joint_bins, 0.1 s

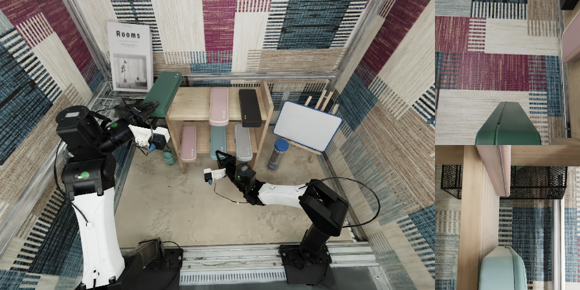R joints 51 99 51 47 18 -91, 367 46 232, 85 53 -4, 2 3 100, 19. L joints 9 69 107 -38 49 89, 291 221 568, 76 -65 -1, -2 0 -100, 26. Camera -106 58 904, 62 -1 -79, -3 -100 -1

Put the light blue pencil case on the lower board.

128 128 128 128 129 128 160 128 128 128 128 128 128 0
